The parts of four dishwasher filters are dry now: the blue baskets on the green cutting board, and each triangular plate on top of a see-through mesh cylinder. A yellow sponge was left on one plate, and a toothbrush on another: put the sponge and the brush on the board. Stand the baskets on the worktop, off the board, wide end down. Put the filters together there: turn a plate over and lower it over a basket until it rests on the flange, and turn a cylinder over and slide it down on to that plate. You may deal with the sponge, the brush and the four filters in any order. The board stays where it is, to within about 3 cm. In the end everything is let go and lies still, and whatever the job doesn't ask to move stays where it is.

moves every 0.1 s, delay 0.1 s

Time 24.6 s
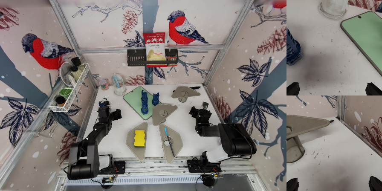C550 R609696376536533587592503461089 L444694369506565576597478511088

L543478447477480497500
L539476442481482502500
L535476440484484506500
L528475441489487509500
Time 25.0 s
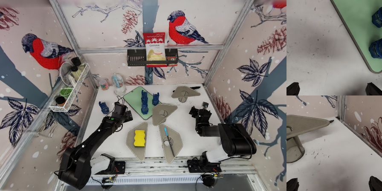C550 R609696376536533587592503461089 L464689353502581558596483521088

L524473442494489510500
L521475445499492511500
L520475448503495511500
L517478451507499509500
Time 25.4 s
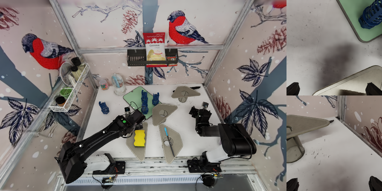C550 R609696376536533587592503461089 L480683331494585552598497517088

L516480453511502507500
L512487457512505503500
L511493462513506500500
L504494471512506499500
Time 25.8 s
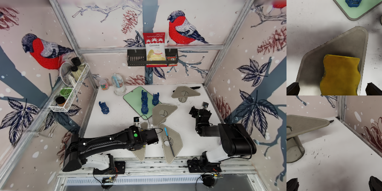C550 R609696376536533587592503461089 L488682316496582557600501505088

L498496476510506500500
L497496487507503498500
L500496493505501496500
L500495500504499496500
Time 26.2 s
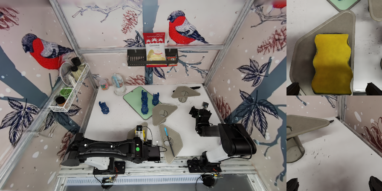C550 R609696376536533587592503461089 L490683308500580560600502497088

L499494502504499496500
L498494504504499496500
L498494504504499497500
L498494504504499497500
